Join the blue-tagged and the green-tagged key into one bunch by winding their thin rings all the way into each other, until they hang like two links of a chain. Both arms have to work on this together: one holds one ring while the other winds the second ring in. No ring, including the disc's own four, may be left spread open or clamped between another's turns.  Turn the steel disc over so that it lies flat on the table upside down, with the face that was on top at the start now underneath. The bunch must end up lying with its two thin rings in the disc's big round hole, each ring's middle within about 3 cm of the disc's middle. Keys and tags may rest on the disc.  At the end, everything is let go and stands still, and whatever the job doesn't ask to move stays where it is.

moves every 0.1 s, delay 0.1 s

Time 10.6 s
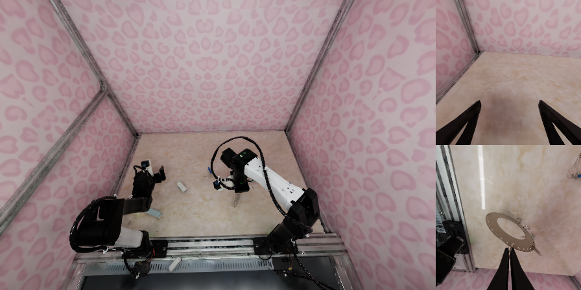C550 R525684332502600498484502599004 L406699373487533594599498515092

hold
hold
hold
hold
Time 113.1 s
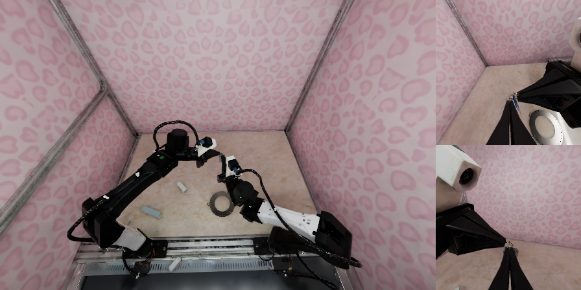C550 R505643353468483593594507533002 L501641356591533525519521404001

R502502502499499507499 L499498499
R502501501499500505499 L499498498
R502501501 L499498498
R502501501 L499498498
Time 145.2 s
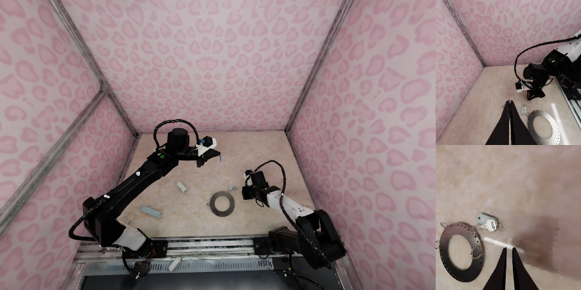C550 R534718342464585539593533515009 L502641356592533523517519403002

R492490505499525518500
R493490506499525519500
R494490507499525518500
R495490507499525519500
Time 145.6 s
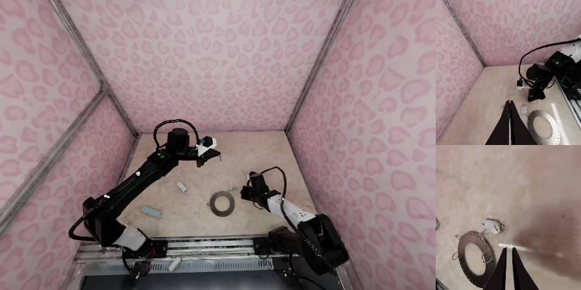C550 R532717341461581544588547492009 L502641356592533523517519403002

R495490507499524519500
R496491508499524519500
R496491509499524519500
R497491510499524519500
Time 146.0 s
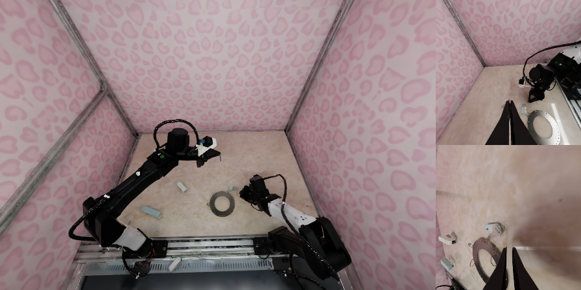C550 R530717341458577549575559470009 L502641356592533523517519403002

R497491511500524519500
R498491512500524519500
R498491512500524520500
R499491513500523520500
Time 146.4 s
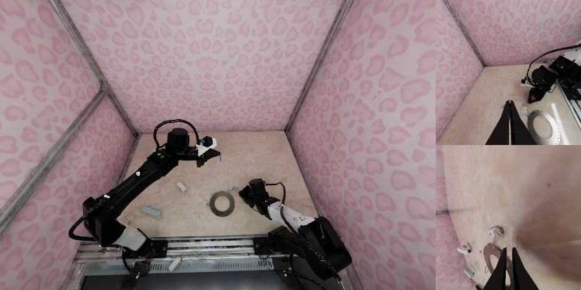C550 R529718342458573554556568452009 L502641356592533523517519403002

R499492512500523520500
R498493512501517515500
R498494511502511510500
R499494511504506505500
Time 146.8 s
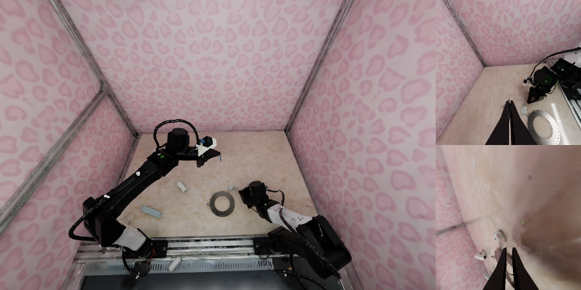C550 R528718343457569559536573442009 L502641356592533523517519403002

R499495510504504503500
R500495508504503501500
R500495506503502501500
R501494506504502501500
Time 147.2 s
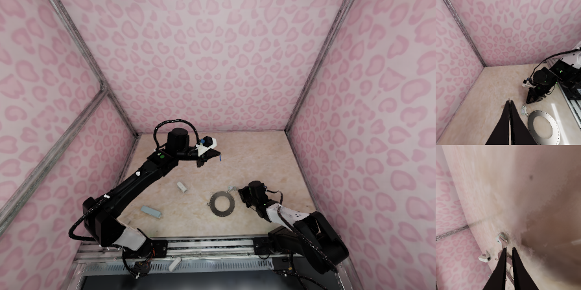C550 R528718344457567560534574441009 L502641356592533523517519403002

R501495506503502500500
R501495505503501500500
R502496504
R501497503
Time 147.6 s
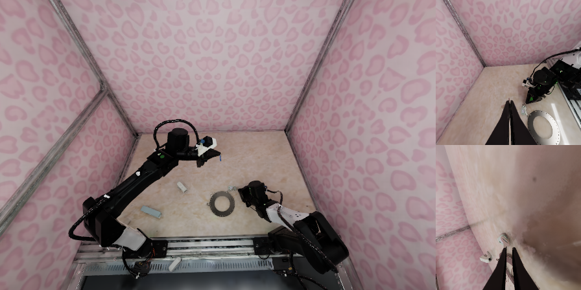C550 R528717345457566561533575442009 L502641356592533522517519403002

R501497502
R501498502
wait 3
R498501503
R497503505
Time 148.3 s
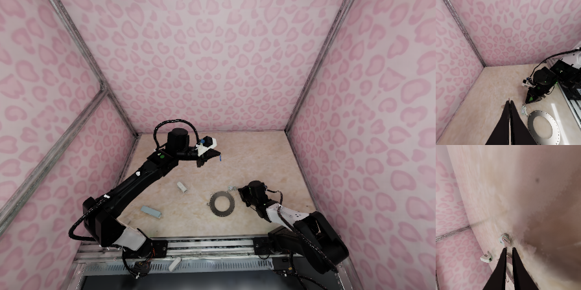C550 R528717346457566562533575443009 L502641356592533522517519403002

R496504507
R496504509
R496500509
R496498510
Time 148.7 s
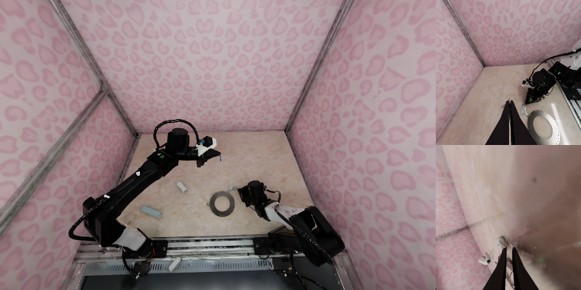C550 R527720346458567561534574442009 L502641356592533522517519403002

R496498509
R496499509
R495500508
R496498508
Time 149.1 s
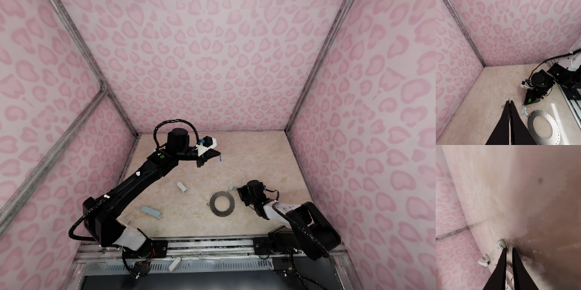C550 R527720348458567561534574442009 L502641356592533522517519403002

R497497507
R497497505
R498498504
R498498504
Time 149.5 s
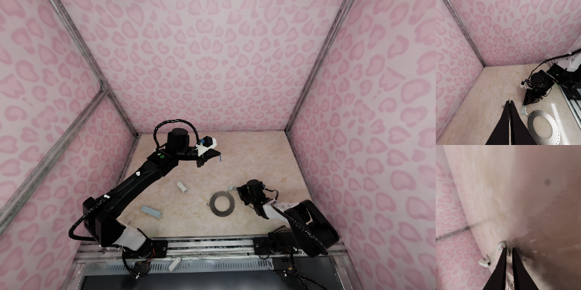C550 R526720349458566562533575443009 L502641356592533522517519403002

R498499503
R499499502
hold
hold
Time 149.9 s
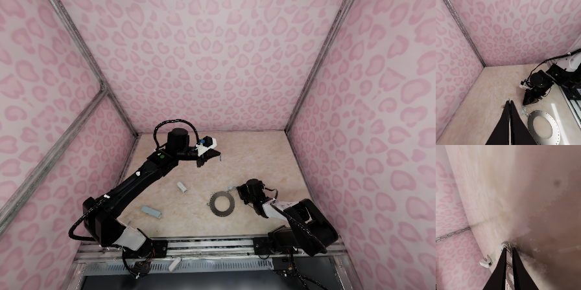C550 R526720350457566562533575443009 L502641356592533522517519403002

hold
hold
R500500499500501500491
R500500499500500500491
hold
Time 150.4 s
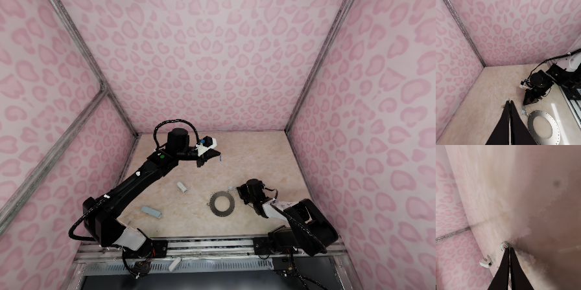C550 R526720350458566563533575443002 L502641356592533522517519403002

hold
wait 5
R500489498 L500500500500500499499
R501477497 L500500499500501497499
R501463497 L500500500501501496499
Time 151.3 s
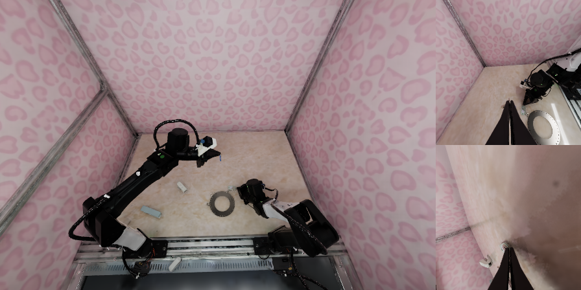C550 R526717349457565563533576444002 L502641356592532522517519403002

R501458498 L499498500501501495499
R502461494496500499499 L499494501502500495499
R501473488499497495499 L499492501502500494499
R498481483505494491499 L499492501503501494499
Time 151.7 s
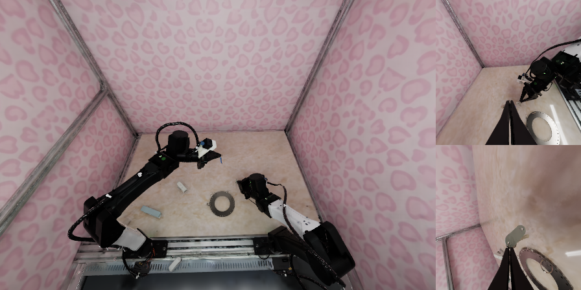C550 R525699351455559567531581449002 L502643355593529521516518403002

R496485483510492488499 L499493501503501493499
R496482487515492487499 L498493502502500493499
R498481490517493485499 L497493503502500493499
R499481491519494484499 L497491504503500492499
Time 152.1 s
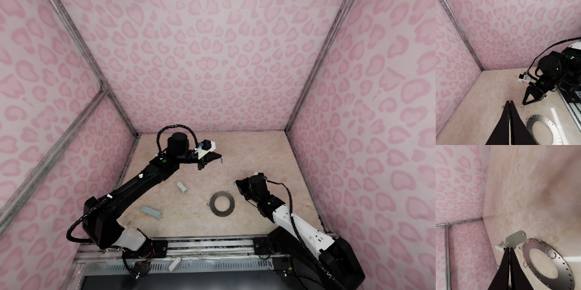C550 R522691346453552571541584466002 L503643354595525519515518403002

R499481492520494483499 L496491505503500492499
R500481492520495483499 L496492505503500493499
R500479494521497483499 L496491505502499493499
R499477494522498483499 L496491504502499493499
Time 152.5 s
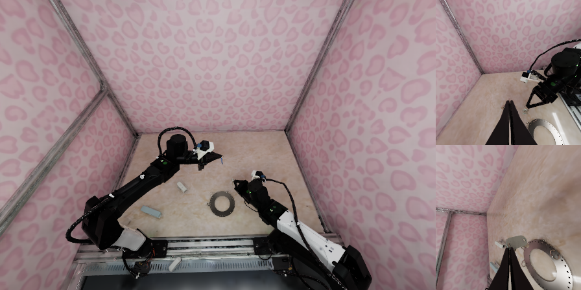C550 R519683343452542577554584488002 L503643354597519518515518403002

R499476495523499482499 L496493504502499493499
R499473497523500482499 L496493505502500492499
R500472498524501482499 L496492505503500492499
R500469498524502482499 L496492505503499492499
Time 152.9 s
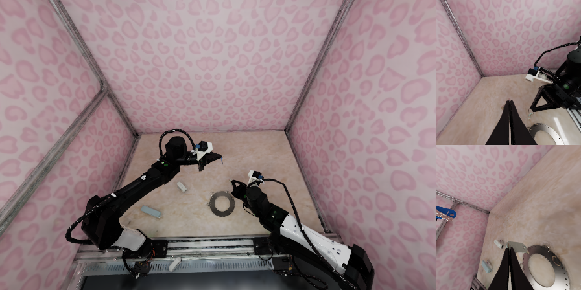C550 R516677340454532583566574508002 L503643354598513517514518403002

R499466498525502483499 L496493505502499493499
R499464497525503483499 L496494506502499493499
R499461499526504483499 L496494507502499493499
R499460499526505483499 L496496507502499493499
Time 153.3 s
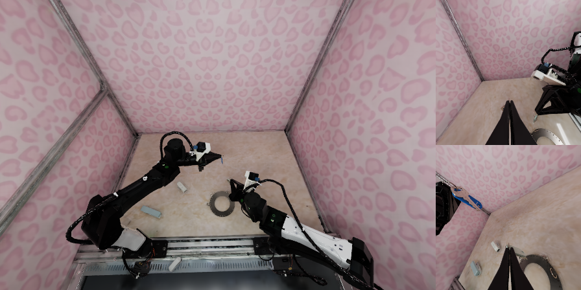C550 R514669337455520587577558526002 L503641353599506516514519403002

R498459502526506483499 L496498507501499494499
R496458504525507483499 L497499508500499494499
R494459508525508483499 L497501509500499495499
R492457509525508483499 L497503510499498497499
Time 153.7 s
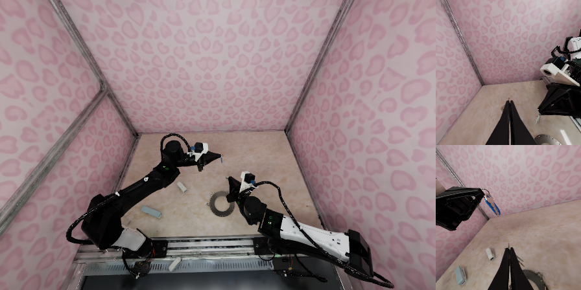C550 R511661337460506591586536535002 L502639352599500514514520403002

R492454510525508484499 L498506510
R491452509525507485499 L498507511498498500499
R491452508525508485499 L499508511498498501499
R492454507524508486499 L499508510498498501499
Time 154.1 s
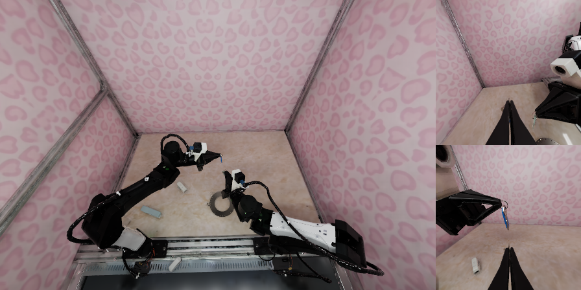C550 R507653341465493594593510535002 L502640354599498515515520403002

R495461504518506490499 L500505506
R498469507512504495499 L500500503
R500476510508502499499 L499499501
R499484513505501500499
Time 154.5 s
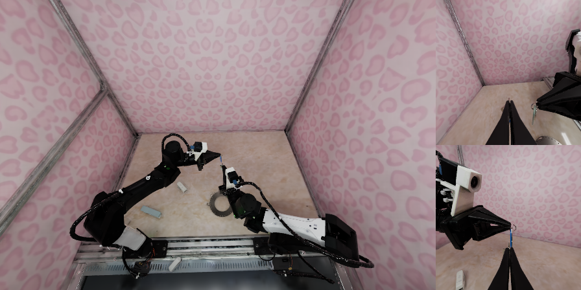C550 R505645343469483594595498531002 L502641355599499515515518403002

R498489513
R496490510
R495489509502498501499
R494491509
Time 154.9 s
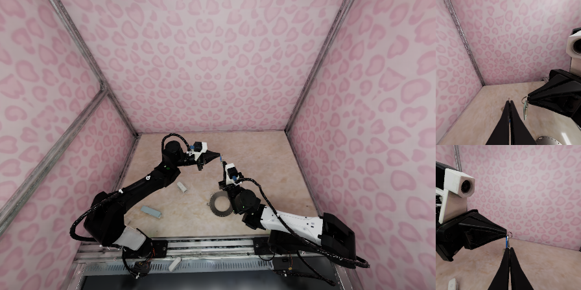C550 R506644347471482594596497529002 L502641355599499515515518403002

R494492510
R494494508
R495494505
R495495503
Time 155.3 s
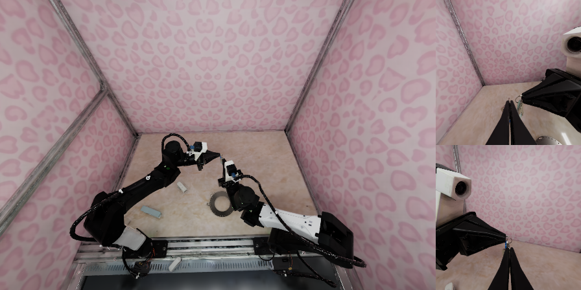C550 R505643349471482594596496529002 L502641355599499515515518403002

R496495502
R497495502
R497495502
R497496502
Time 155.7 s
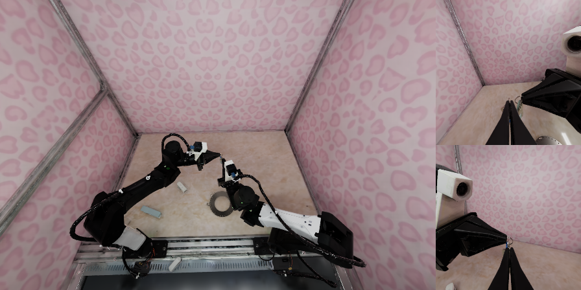C550 R505642349470481594595497530002 L502641355599499515515518403002

R498498501
hold
hold
hold
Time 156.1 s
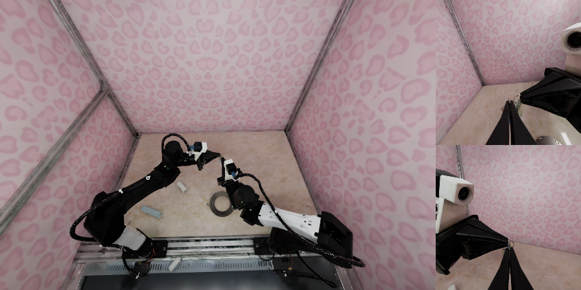C550 R504642349469481593595497531002 L502641355599499516515518403002

hold
hold
hold
hold
hold
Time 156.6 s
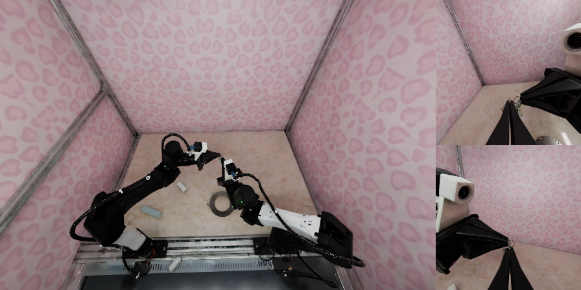C550 R504642349469481593595497531002 L502641355599499516515518403002

hold
R500499501
R500498503
R500498504
R500498504
R498501502
R497502501
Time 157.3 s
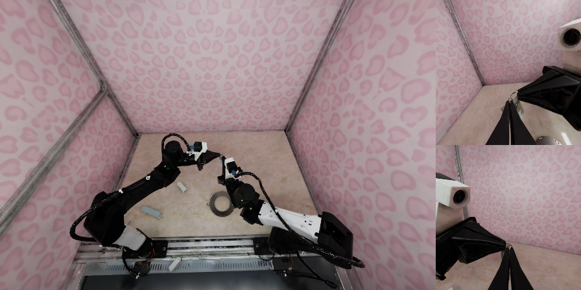C550 R505640351470480593595497530002 L502641355599499516515518403002

R497503500
R497503500
R497503500
R497503500
R498502500
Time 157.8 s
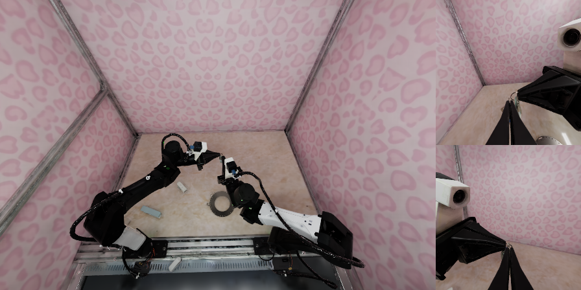C550 R505641351470481593595497530002 L502641355599499516516518403002

hold
hold
hold
hold
hold
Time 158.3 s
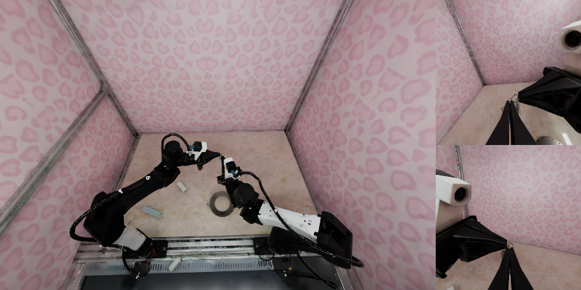C550 R504641351469481593595497531002 L501641355599499516516518403002

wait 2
R500499501
hold
R499499502
R499498502
R500498503
R500497503
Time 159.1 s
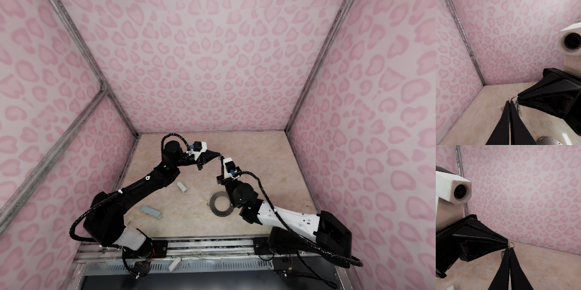C550 R504642351469481593595496531002 L501641355599499516516518403002

R501497502
R500497501
R501497501
R501497501
R501498501
R501498501
R501498501
R501498501
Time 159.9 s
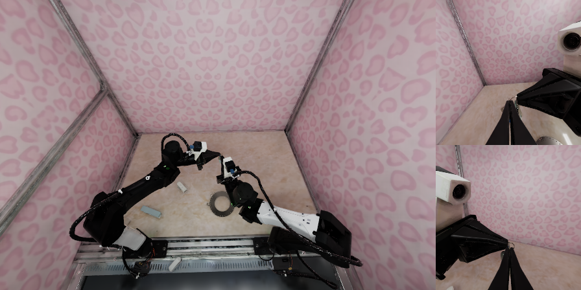C550 R504641351469482593595496531002 L501641355599499517517518403002

R501498500
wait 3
R501499501
R502499501
R503499502
R503499502
R503499501
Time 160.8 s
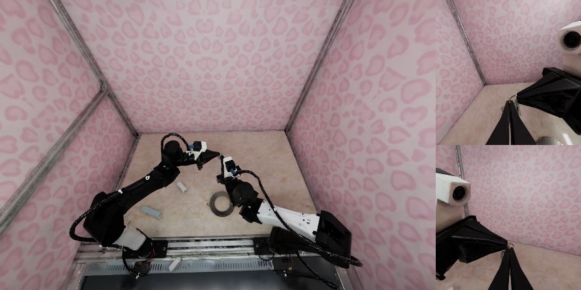C550 R504641352468481593595496532002 L501641356598499517517519403002

R503499501
R503499501
R503499501
R503499501
R503499501
R503499500
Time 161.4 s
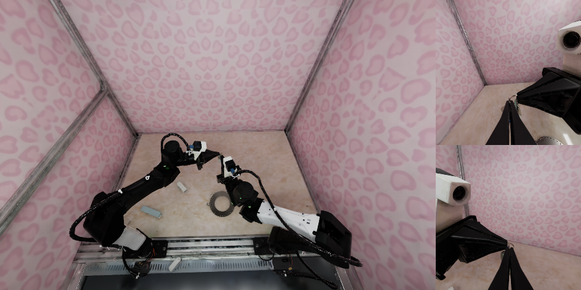C550 R504641352468481593595496532002 L501641356598499517517519403002

R503499500
R503499500
R503499500
R502499500
R502499500
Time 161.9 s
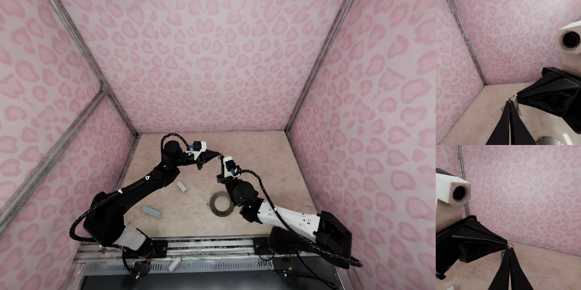C550 R504641352467481593594496533002 L501641356598499517517519403002

R502499500
R502499500
R502499500
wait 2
R502499501
R503499501
R503499501
R504499501
R504499501
R503500501
R503499502
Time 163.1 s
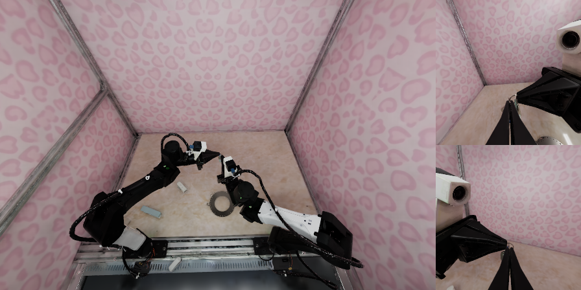C550 R504641352467482593594496533002 L501641356599499517517519403002

R503499502
R503499502
R503500501
R503500501
